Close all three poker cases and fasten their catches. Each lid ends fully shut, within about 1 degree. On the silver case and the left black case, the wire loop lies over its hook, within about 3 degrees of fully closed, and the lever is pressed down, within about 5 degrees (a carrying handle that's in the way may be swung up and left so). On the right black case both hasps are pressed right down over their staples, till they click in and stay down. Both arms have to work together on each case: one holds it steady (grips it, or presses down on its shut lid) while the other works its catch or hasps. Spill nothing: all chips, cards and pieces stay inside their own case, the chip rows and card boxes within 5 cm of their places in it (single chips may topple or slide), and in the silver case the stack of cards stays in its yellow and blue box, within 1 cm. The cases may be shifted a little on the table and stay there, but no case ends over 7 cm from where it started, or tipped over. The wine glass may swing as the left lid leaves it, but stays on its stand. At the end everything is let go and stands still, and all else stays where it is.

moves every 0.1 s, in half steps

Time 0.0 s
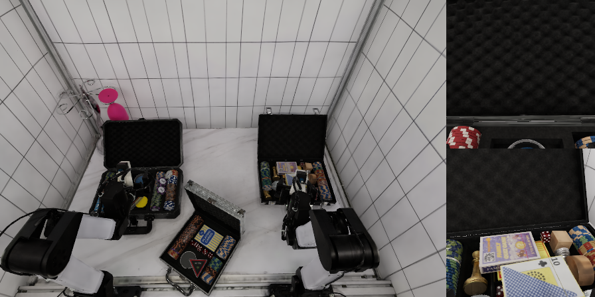C550 R572691374522521595598496478093 L418688380493523597600505506093

R485486519498504494500 L502476486498510511500
R469470539496510488500 L505452474497520522500
R458454557498514484500 L508430461497530532500
R462446562497518480500 L510428460495534539500
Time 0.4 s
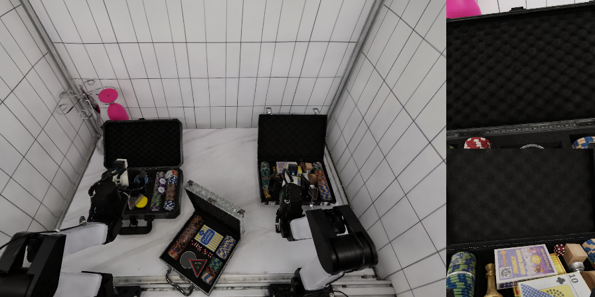C550 R565687381523520595597493478093 L417678376498519598599513500093

R472456556493524478500 L517450457485538544500
R474468552487526477500 L524460459481540545500
R473478553486526475500 L534456459483540543500
R473480553486526475500 L543456457484540545500
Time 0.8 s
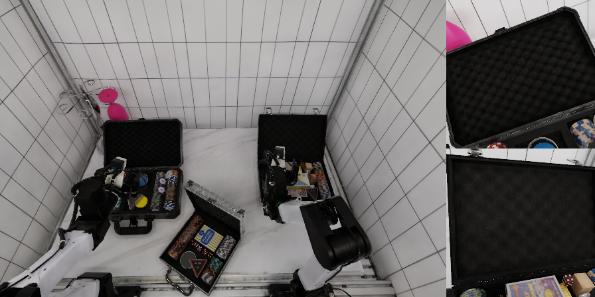C550 R558679391532518593594484471093 L419668370509523597593533484093

R472482556486524475500 L555464453484540545500
R474482558488524474500 L562468450484540545500
R472484559488524474500 L573472447485540544500
R470488560488524474500 L576472448487538542500
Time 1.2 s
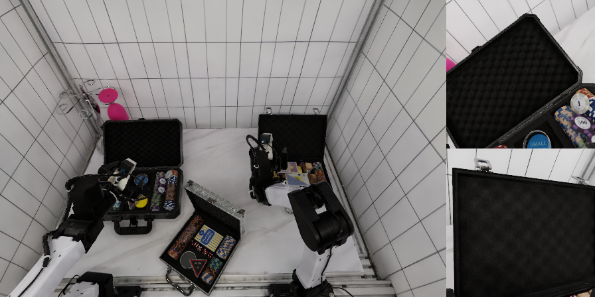C550 R552675402542517589589473463093 L429661363522531593580549465093

R482494539490520480500 L554482462490528533500
R483496538490518480500 L547480462491524532500
R481496542490520477500 L548478461494522535500
R480494540493516480500 L540472467498518527500
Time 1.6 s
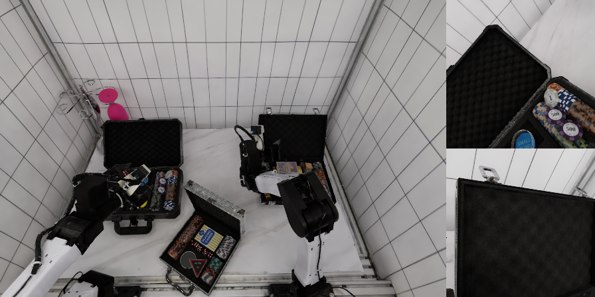C550 R548674411550516585583464458093 L439659357531539586564558450093

R475496544493516480500 L545462466500520530500
R477496545491516479500 L545464463500518533500
R480494540492514483500 L537466469501514527500
R479498541491516482500 L540466467499516528500
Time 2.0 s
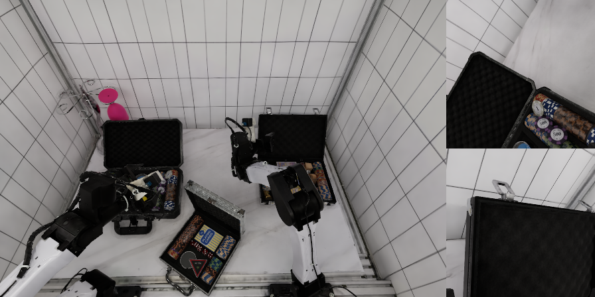C550 R544673419556514582578457454093 L448653351537543582550566443093

R479500541490518480500 L539470468497516532500
R482500536492514483500 L533474475498514527500
R487508535491514482500 L538472471499518531500
R491508534491514482500 L540478467498518534500
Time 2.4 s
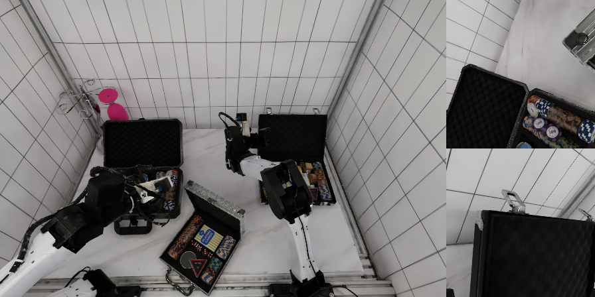C550 R542673425561511578572451451093 L456650346539550577533570437093

R492506546492514483500 L555474463499524538500
R498510544492514483500 L559478465497526540500
R507514540492514483500 L549490472497524542500
R515516539492514483500 L546496475497526542500
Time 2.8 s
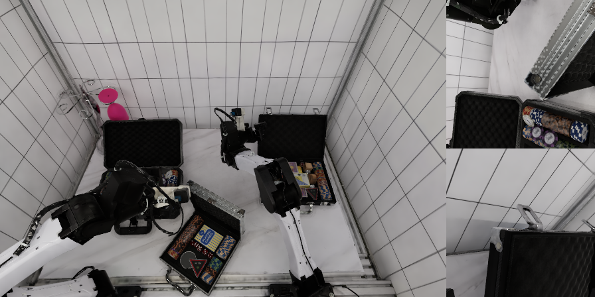C550 R539674433565508576567446449093 L468648340541560569508572432093

R521518537492514486500 L545504476498528544500
R528516537495514486500 L545504476499528541500
R524510525496510491500 L528500484502520529500
R516506511497508492500 L525502486501518527500
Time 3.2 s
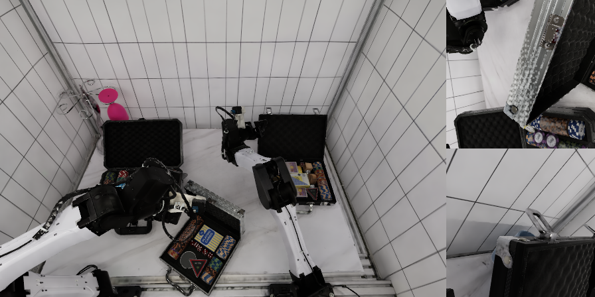C550 R542677438568507573561440448093 L476650337538569562485570430093

R507502502499506496500 L522500489501518524500
L532496489501520524500
L521496491501514517500
L517496492502512516500
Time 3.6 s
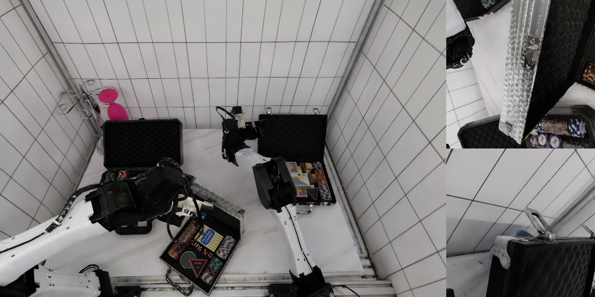C550 R543677438569507572560439448093 L480651335536573558473568432093

L512494493501510514500
L516492495502510513500
L516494495501510512500
L515496494501510512500
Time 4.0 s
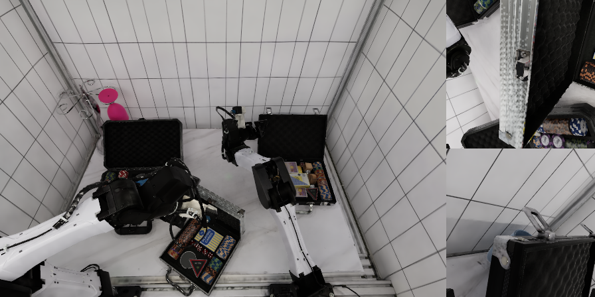C550 R543677438570506571559439447093 L483652334534576555464565433093

L515494494500510513500
L515494494501510512500
L509494496502506509500
L503494498501504504500
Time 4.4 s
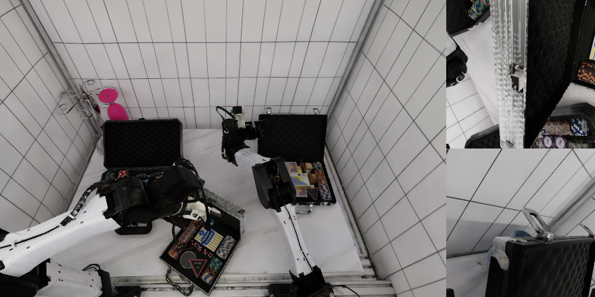C550 R543677438570506571559440447093 L485652333533578554459563434093

L500490500
L501488502
L501488502
L501490502
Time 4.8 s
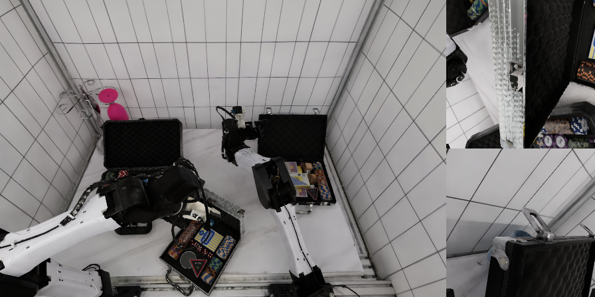C550 R543677438570506571559440447093 L485652333533578554458563435093

L501492502
hold
hold
hold
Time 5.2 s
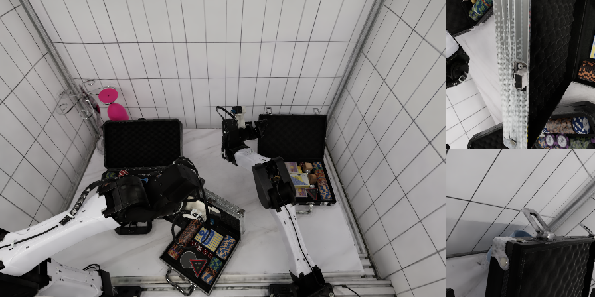C550 R543677438570506571559440447093 L485651334533578554458563435093

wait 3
R518504511 L509518508
R536508521 L516534518500502500500
R547510532 L524550525
R549506538 L526560528
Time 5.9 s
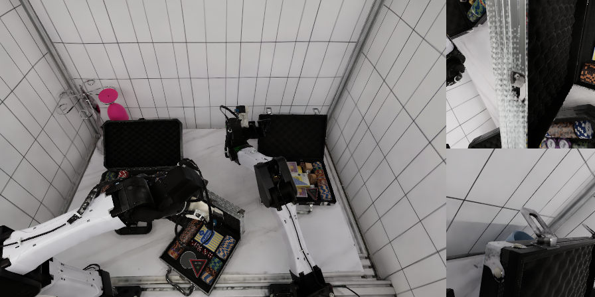C550 R548678441571506570559440446093 L487655335532578554456563435093

R541502541 L526558531
R533500540 L526550531
R524502535497494500500 L527546529
R521508527494494499500 L527546529499504496500
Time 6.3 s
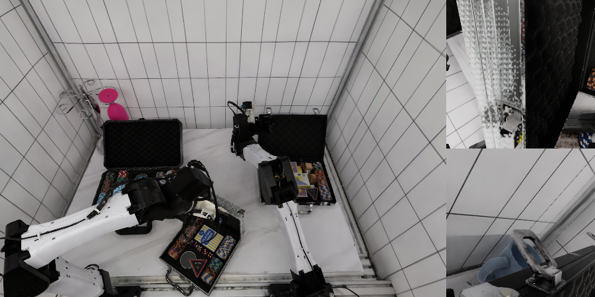C550 R553677447571505570559442444093 L489662339531578554456563435093

R512510516493494498500 L523536523
R504510509493496498500 L518528514
R499508506493496498500 L511516504498504494500
R498506504 L507514500
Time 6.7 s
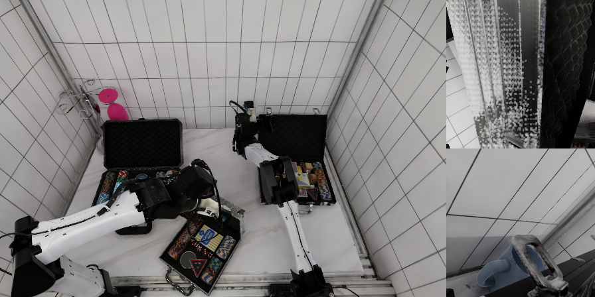C550 R555678448570505571560441445093 L492665343532577555456563436093

R499498496498498504500 L503516498
R501490484501500512500 L502514499
R503474465509502526500 L490514480498502497500
R504456446518504537500 L477514463502500496500
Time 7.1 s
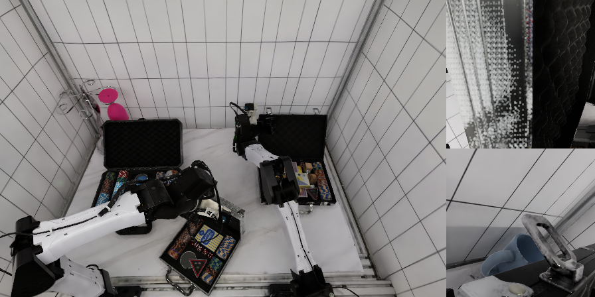C550 R556682446570511571562442447093 L491667342532578554455563436093

R506430435528506547500 L461514439504500495500
R503414435536508551500 L456500428509500488500
R499430453530506540500 L470492450508498487500
R498440451530508540500 L469504453509494488500
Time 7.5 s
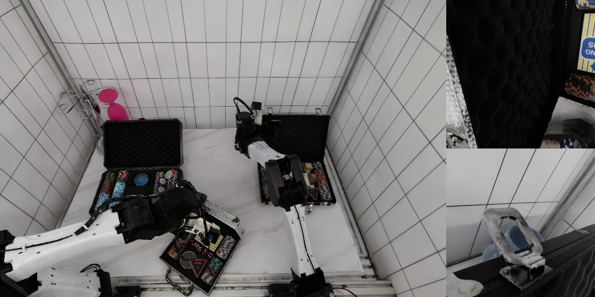C550 R557676440570517570569459441093 L485669332535576554455565439093

R499448446530508543500 L466516453512492489500
R500454450524508535500 L471520459508494491500
R500452444528510537500 L465522457512494489500
R501454442530510540500 L466522458516492485500
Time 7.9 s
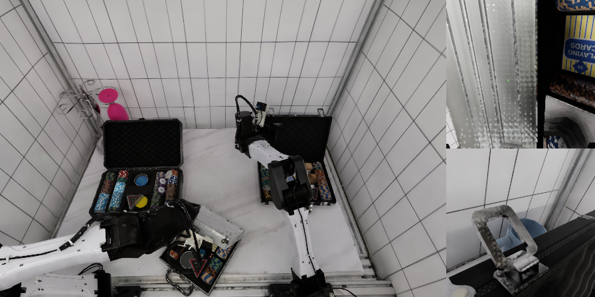C550 R556673434568522570573479435093 L480673324538572558457569442093

R503458448525510533500 L471520465515492486500
R505458444527510535500 L472522466518492484500
R505462441530512540500 L474520469521490479500
R507464447524510532500 L477518477518490481500
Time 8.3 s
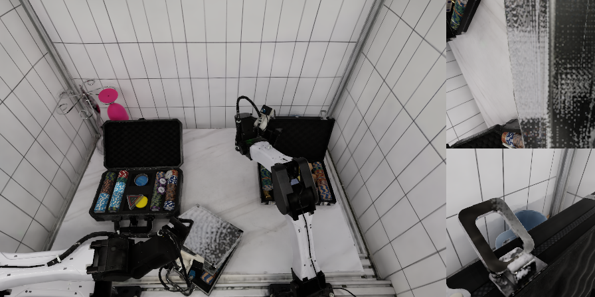C550 R555671428566526570573497432093 L475680315542567562457574449093

R509464443525512536500 L477520480517490479500
R510466440529512541500 L481518485519486475500
R511468429531512547500 L478528481520488477500
R513468425532512549500 L478532481519488478500
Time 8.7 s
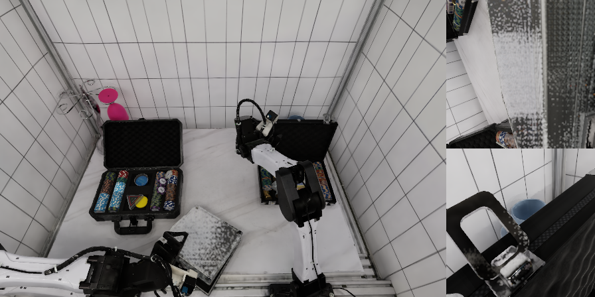C550 R554671421562531572571517431093 L471687310545560566460580455093

R516470425533510550500 L486524491514486479500
R520472427533512553500 L486522495513486480500
R524474426534512555500 L491518502508488481500
R529476425534514555500 L494518502508490484500
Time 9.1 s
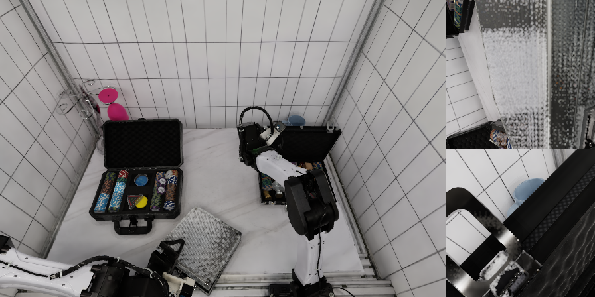C550 R552671413554538575566537434093 L470692308546556569464583458093

R536480422532514556500 L493516500505490486500
R545482423532516556500 L492512496506490488500
R550486424531516557500 L488510491504492489500
R556490425529516558500 L485510486503492490500
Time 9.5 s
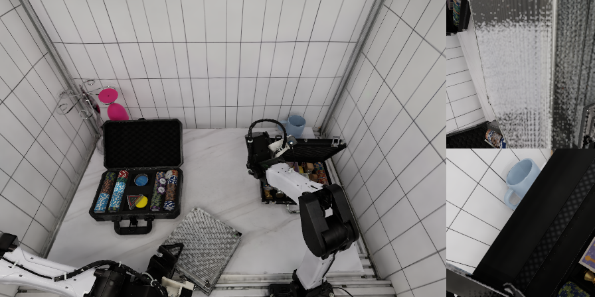C550 R556673400544544578550561438093 L469695305547554570466584458093

R548502424524508557500 L481506485503492490500
R519520423519494558500 L476506485504490492500
R509530426516486554500 L472504486504490495500
R510530430516482551500 L468502487505490496500
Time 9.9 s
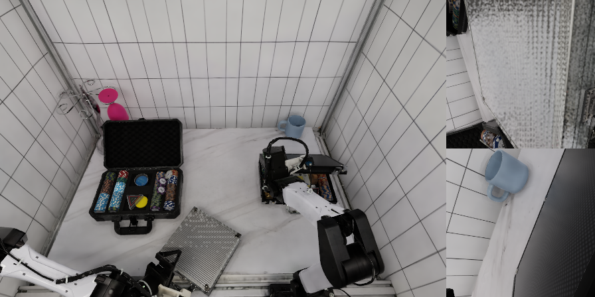C550 R561679387531551580532574441093 L467697301548553569467585458093

R505512454515486536500 L474496495505490496500
R501512462514482532500 L473488491505490494500
R499510466515478529500 L468486484504490492500
R504518459513474528500 L463486475505492494500
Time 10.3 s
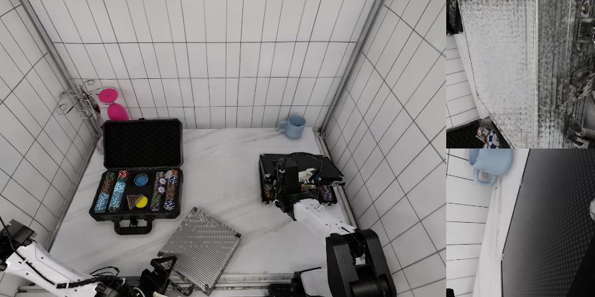C550 R563685380519554582525579443093 L465698297548554569467584458093

R505518461514474525500 L456488478505488494500
R501516469514470522500 L453486481505486494500
R499514473515468516500 L452482484507486492500
R493508478516472511500 L460482497506488491500
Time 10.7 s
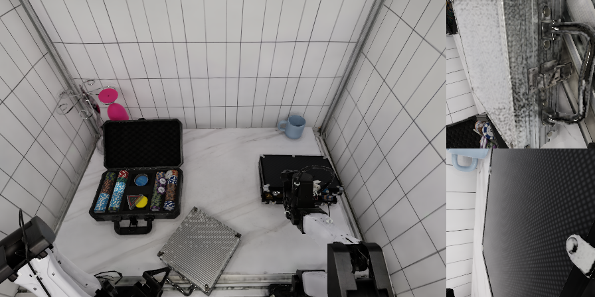C550 R567694372502557582518581444093 L460698289548553570467585459093

R487500482516478505500 L471482512504488492500
R483490488518484501500 L479486519504488495500
R486488488520488500500 L485488516503492498500
R491486484519492498500 L488490511504496499500
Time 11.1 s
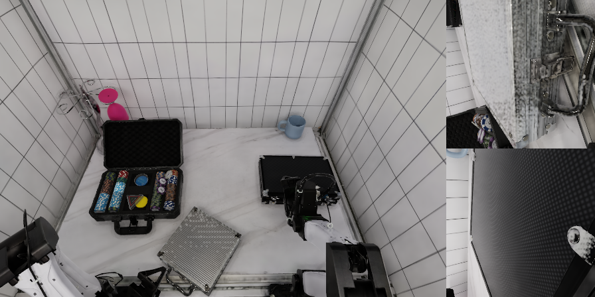C550 R566699369496557582519581445093 L458697290548552571471586457093

R493486480519494498500 L490490510
R497478480518496497500 L492490509
R497484477513496498500 L495492506
R499490476508496497500 L498494504
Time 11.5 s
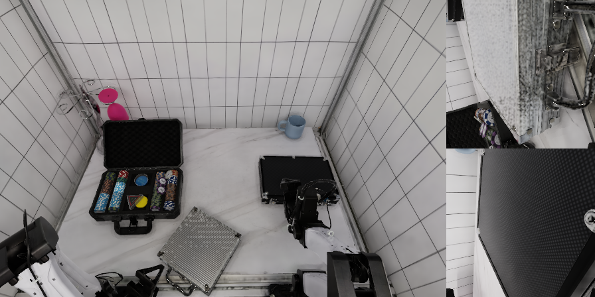C550 R565697366494552585520584450093 L456697291546551573472586458093

R499496476506498498500
R501500472
R501506469
R500508470
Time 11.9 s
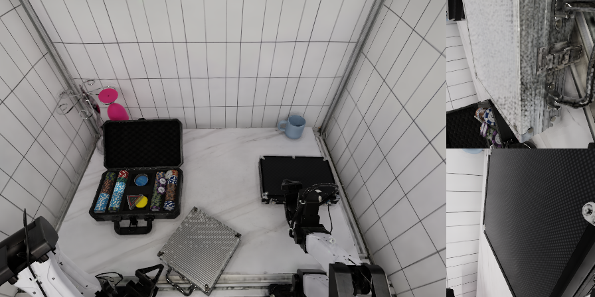C550 R565695364494549587520586453093 L456696291546551573472586458093

R500510477
R500512480
R501512484
R501512484
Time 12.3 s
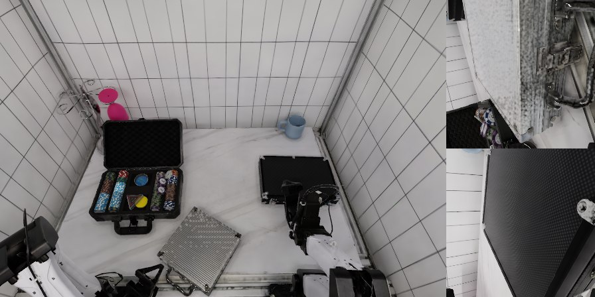C550 R565695363494549587520586453093 L456696291546551573472586458093

R499510486
R499510486
R502508489
R501504494
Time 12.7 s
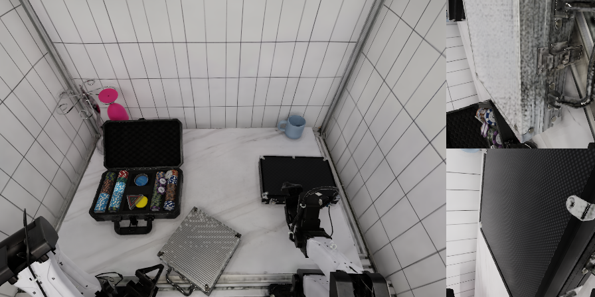C550 R565696362494550587520585452093 L456696291546551573471586458093

R500502497
hold
hold
hold
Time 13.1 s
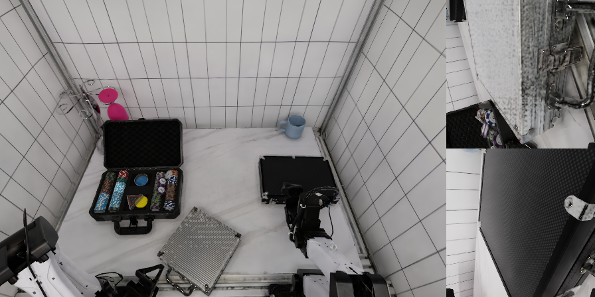C550 R565697361494550587521585452093 L457696291546550573471586458093

hold
L522498506
L545496513
L563494517
L575492513
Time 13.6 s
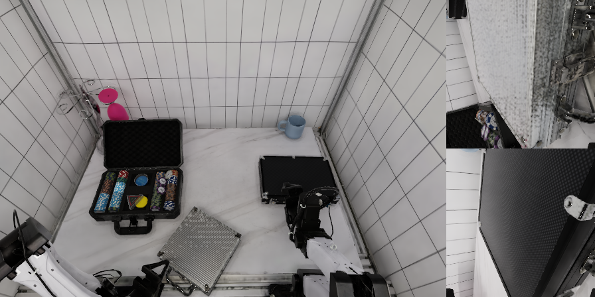C550 R565697361494550587521585452093 L461696294544551574473586457093

L572494513501508502500
L568494514500508500500
L558496514499510498500
L551498514499510498500
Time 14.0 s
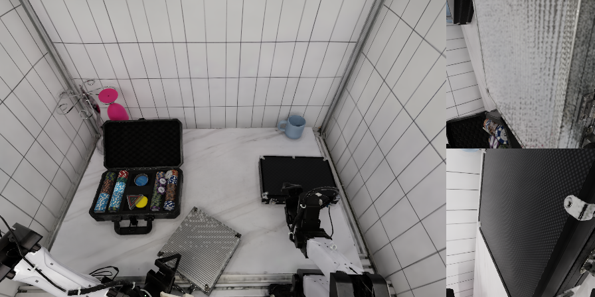C550 R565697361494550586521585452093 L468695298543550575472586458093

L540504513497508500500
L531510511496508501500
L527514512496508501500
L524514512493508500500
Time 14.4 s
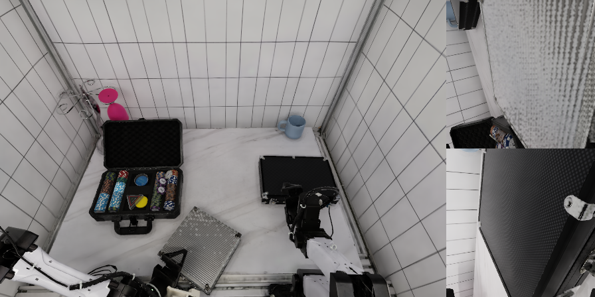C550 R565697361494550586521585452093 L473694301545549575470587460093

L526514515493504498500
L525512516493504498500
L526512518495504496500
L526512518495504496500
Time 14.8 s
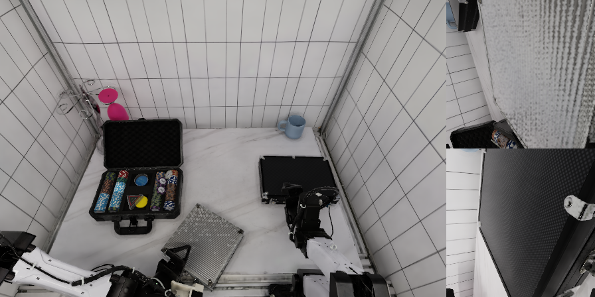C550 R565697361494550586521585452093 L475694304545550574469586460093

L526512518495504496500
L526512518495504496500
L523512510494504495500
L518512504494504495500
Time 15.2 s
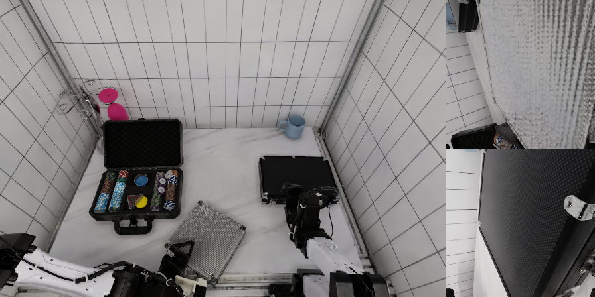C550 R565697361494550586521585452093 L477694308544550574469586460093

L513512498494502495500
L510512497494502495500
L497512482492502493500
L483512468492502493500
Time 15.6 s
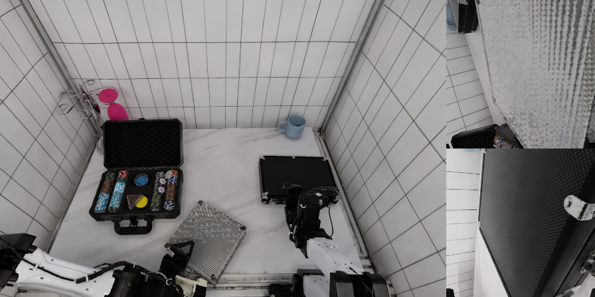C550 R565697361494550586521585452093 L477695307545550574468586460093

L468512461494502495500
L458506464496498495500
L451508479498494497500
L461508492499492498500
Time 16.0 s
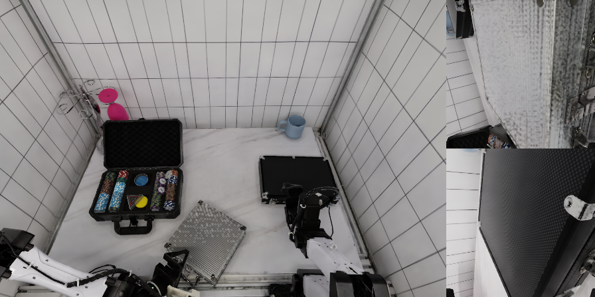C550 R565697361494550586521585452093 L474695301548551571469586460093

L465508497499492498500
L469506496499494498500
L471504492
L472504493
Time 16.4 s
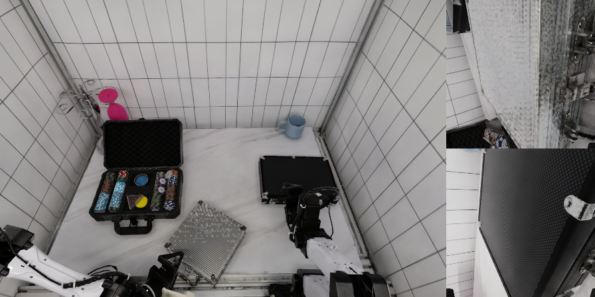C550 R565697361494550586521585452093 L470696300547552572469586458093

L474504495
L474504495
L474502495
L479502499
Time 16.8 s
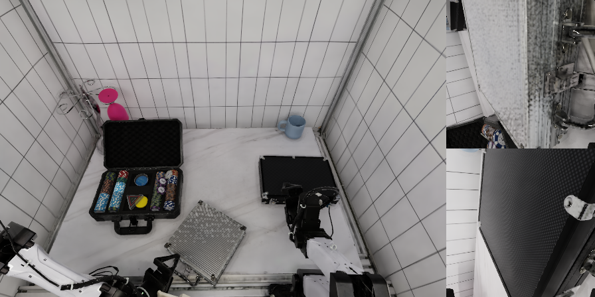C550 R565697361494550586521585452093 L467696298547552572469585458093

L486500501
L491498504
L494498502
L496498501
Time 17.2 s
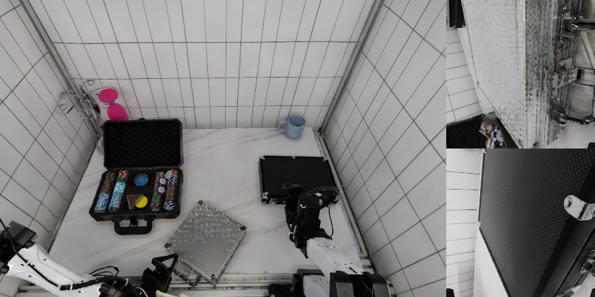C550 R565697361494550586521585452093 L466696298546552572470585458093

L496498501
hold
hold
hold
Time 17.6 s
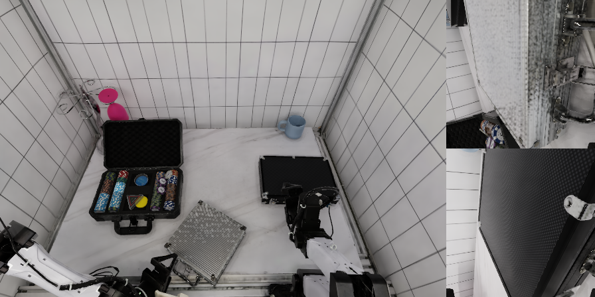C550 R565697361494550586521585452093 L465696298546551573471586458093

hold
hold
R498488491498496494460 L510478513492500496460
R497474482498492487460 L522454526484498489460
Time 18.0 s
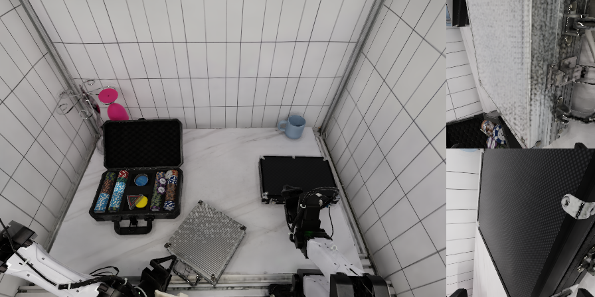C550 R565696361494550586521585452065 L465694300546551573473586457064

R497466480498490484460 L529444528478500487460
R495462481498488481460 L545438526474506485460
R497466482496486478464 L559436521469512486460
R495472484494486479483 L558444516472514486474
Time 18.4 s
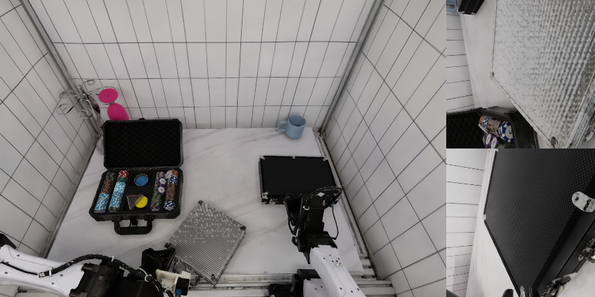C550 R565691357494550586530583453011 L467685308545555570484583446004

R494472485494484479500 L569446521472516483492
R492474486495484476500 L575448526470518480500
R492474489496484478500 L577450529471516479500
R491476492497484477500 L587454532472518476500
